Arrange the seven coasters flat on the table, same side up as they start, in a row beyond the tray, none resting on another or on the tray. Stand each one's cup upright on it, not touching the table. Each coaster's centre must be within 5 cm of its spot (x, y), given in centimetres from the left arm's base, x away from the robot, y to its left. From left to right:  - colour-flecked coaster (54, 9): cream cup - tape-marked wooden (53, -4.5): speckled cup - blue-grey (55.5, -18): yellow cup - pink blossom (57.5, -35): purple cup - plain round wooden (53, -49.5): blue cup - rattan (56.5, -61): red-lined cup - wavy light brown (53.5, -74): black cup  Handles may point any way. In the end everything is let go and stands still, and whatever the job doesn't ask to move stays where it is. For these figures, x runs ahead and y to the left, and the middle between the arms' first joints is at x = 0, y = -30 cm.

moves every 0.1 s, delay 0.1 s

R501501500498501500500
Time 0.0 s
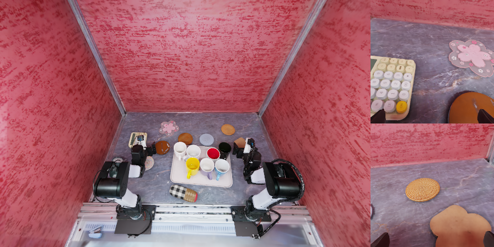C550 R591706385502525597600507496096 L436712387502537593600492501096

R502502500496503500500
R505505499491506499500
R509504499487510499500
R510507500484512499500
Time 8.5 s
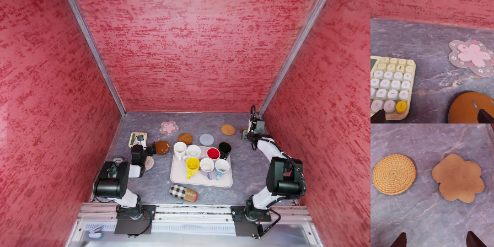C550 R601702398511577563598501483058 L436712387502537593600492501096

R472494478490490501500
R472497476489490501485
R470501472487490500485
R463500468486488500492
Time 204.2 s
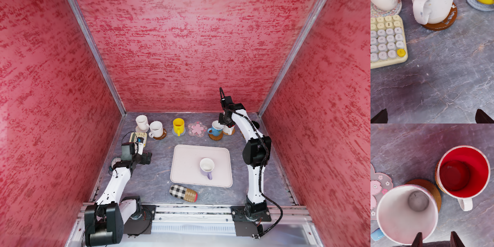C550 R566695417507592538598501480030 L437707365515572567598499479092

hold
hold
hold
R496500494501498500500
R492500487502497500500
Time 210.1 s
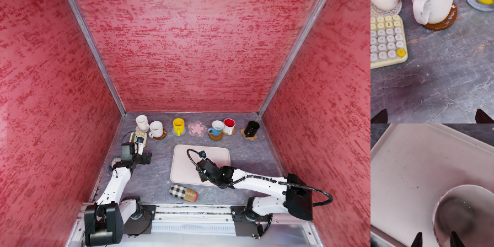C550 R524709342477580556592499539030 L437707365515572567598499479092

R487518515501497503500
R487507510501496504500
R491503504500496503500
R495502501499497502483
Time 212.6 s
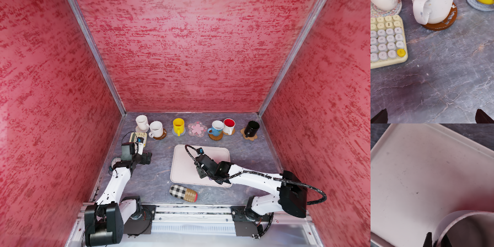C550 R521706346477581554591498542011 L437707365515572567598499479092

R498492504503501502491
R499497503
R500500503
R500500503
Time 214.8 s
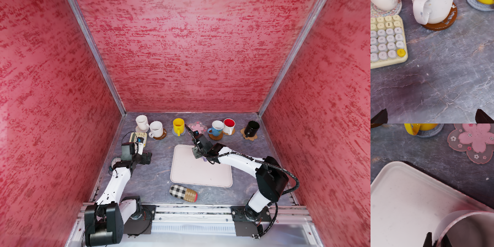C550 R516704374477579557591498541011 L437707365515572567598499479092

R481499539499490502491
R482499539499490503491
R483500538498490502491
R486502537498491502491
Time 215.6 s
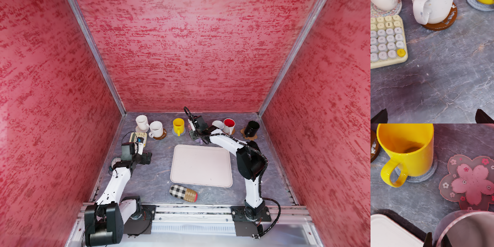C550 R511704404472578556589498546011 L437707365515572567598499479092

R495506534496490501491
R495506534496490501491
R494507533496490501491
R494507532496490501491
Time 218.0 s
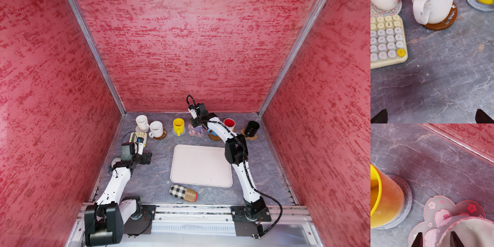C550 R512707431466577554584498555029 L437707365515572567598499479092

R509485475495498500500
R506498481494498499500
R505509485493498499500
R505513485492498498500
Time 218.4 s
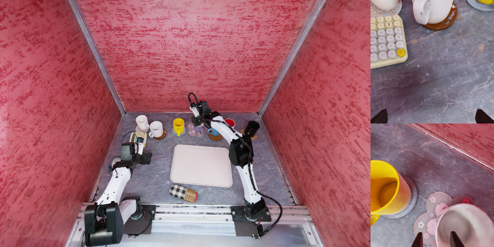C550 R513699427465575556584498555029 L437707365515572567598499479092

R505513485492498499500
R504511486492499499500
R504509488493499499500
R502502491496499499500
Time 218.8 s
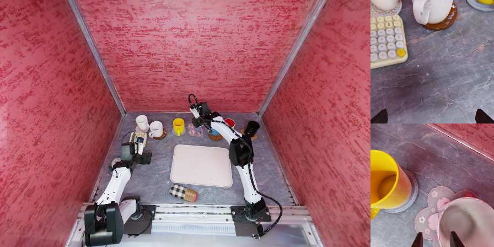C550 R514702425465578552583500556029 L437707365515572567598499479092

R501499495
R501497498
R500496500
R500497501
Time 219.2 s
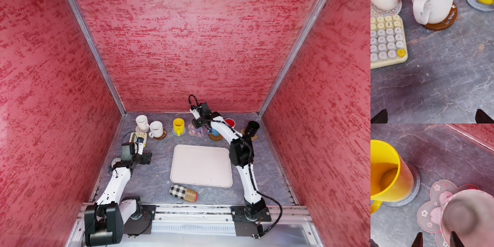C550 R514703424465580549583501556029 L437707365515572567598499479092

hold
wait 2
R505495497501502501500
R511492493501503501500
R521487486501505501510
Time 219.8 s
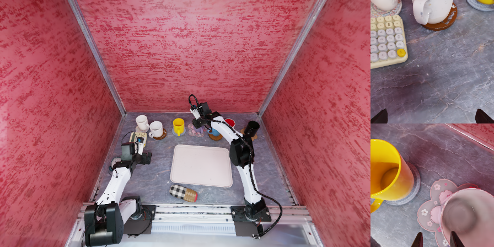C550 R515703422466580549583501556029 L437707365515572567598499479092

R528480485503507502510
R530480485504508502505
R531483485504509502509
R532488485504510502509
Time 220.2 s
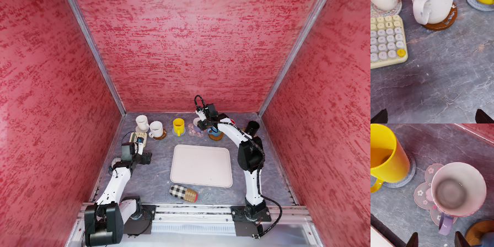C550 R525697415467580550585501553040 L437707365515572567598499479092

R534493484503511501505
R524496492503509501500
R524495493503509501509
R527497490504509501509
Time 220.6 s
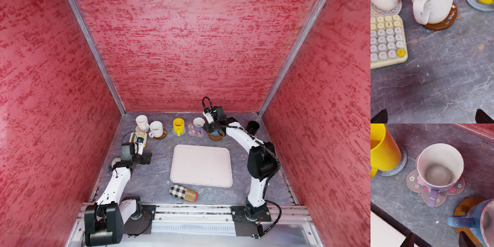C550 R534694408470579553588502547048 L437707365515572567598499479092

R535500483502511501505
R526498490503509501500
R525495493504509501510
R527498490504509501510
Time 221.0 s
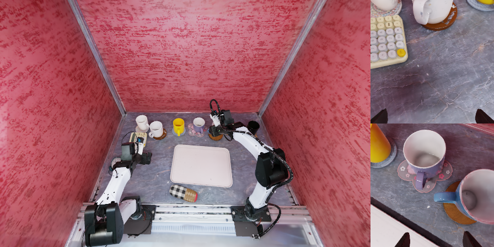C550 R544693402473578556591502540057 L437707365515572567598499479092

R535502483502510500505
R527500490502509500500
R526499491503509500509
R528502488502509500509
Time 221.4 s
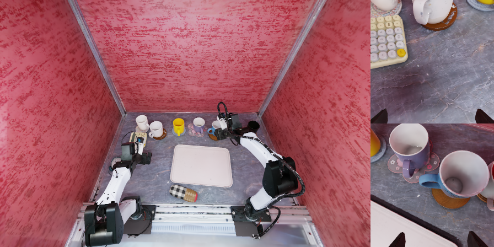C550 R553691396477577560594501534066 L437707365515572567598499479092

R535507481501510500505
R527503489501509500500
R526503490502509500509
R528505488502509500509
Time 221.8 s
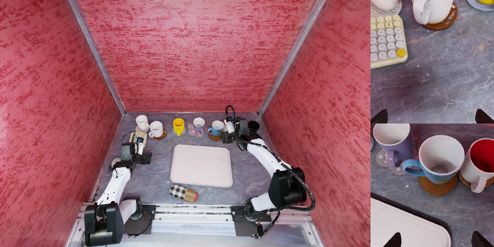C550 R563691390481576562596501527074 L437707365515572567598499479092

R535510480500510500505
R527506488501508500500
R525506489501507500508
R526511486500507500508
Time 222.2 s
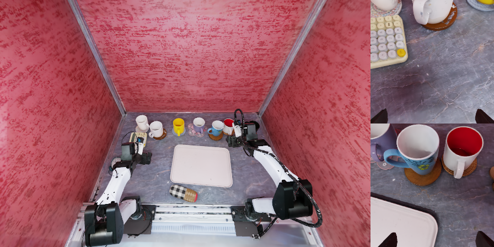C550 R573691384487575565598501519082 L437707365515572567598499479092

R532515480500508500500
R524510487501505500500
R521510488501504500506
R523513488501504500506
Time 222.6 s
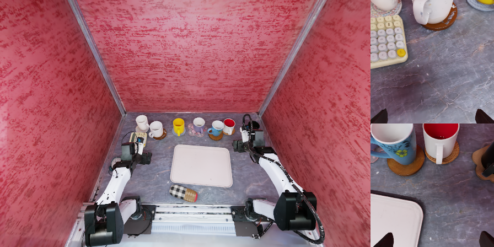C550 R583694377493575566599501510089 L437707365515572567598499479092

R528519482501505500500
R521514488501504500500
R516513492501502500500
R513513496502501500500
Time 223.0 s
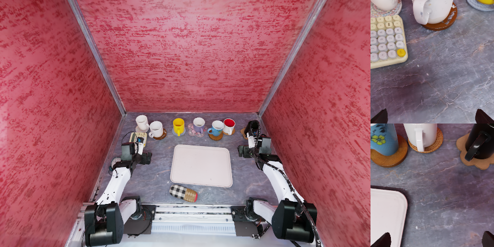C550 R591698371497574567600501503093 L437707365515572567598499479092

R514517493501501500500
R514516494501502500500
R510511497
R507508500502500500500
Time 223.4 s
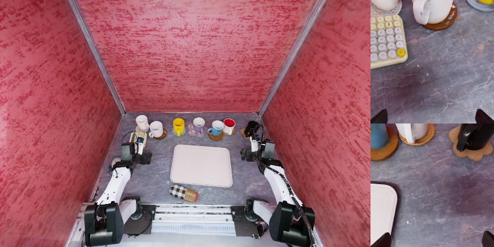C550 R596702367499574567600501500093 L437707365515572567598499479092

R506508500
R505508501501500500500
R504509501
R504509501
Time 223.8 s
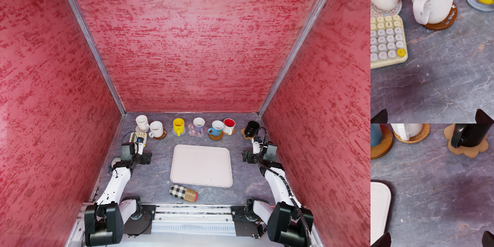C550 R598704366500574568600501499093 L437707365515572567598499479092

R504509500501500500500
R503507501
R501505502
R500503504
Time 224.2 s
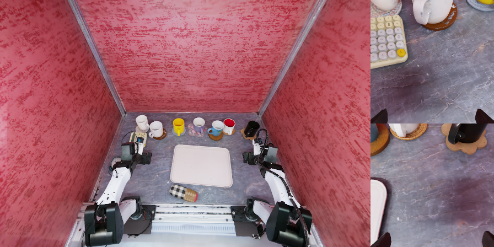C550 R600706365501573568600501498093 L437707365515572567598499479092

R500504504
R500504503
R500505503
R500505502
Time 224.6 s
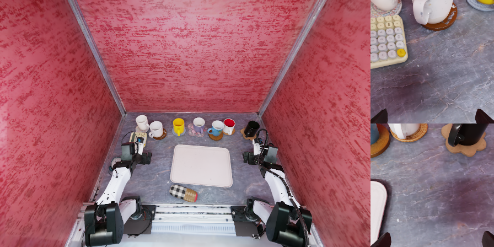C550 R600706365500572569600501499093 L437707365515572567598499479092

R500504501
R500503500
hold
hold
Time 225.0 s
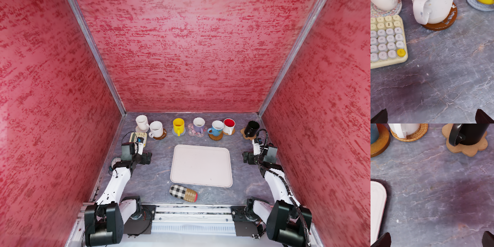C550 R600706366500573569600501499093 L437707365515572567598499479092

hold
hold
hold
hold
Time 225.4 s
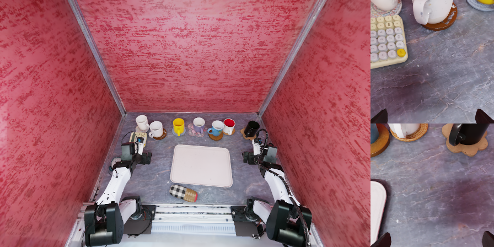C550 R600706366500573569600501499093 L437707365515572567598499479092

hold
hold
hold
hold
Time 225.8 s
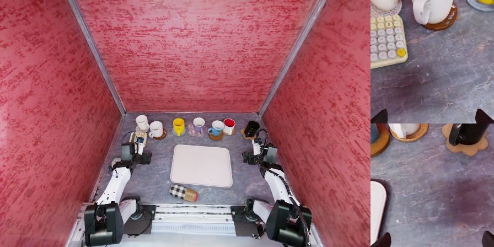C550 R600706366500573569600501499093 L437707365515572567598499479092

hold
hold
hold
hold
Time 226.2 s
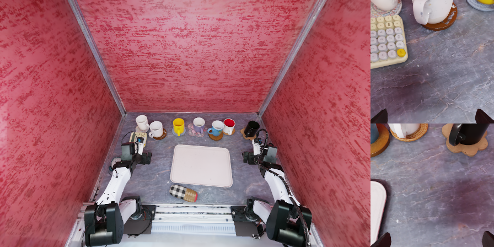C550 R600706366500573569600501499093 L437707365515572567598499479092

done
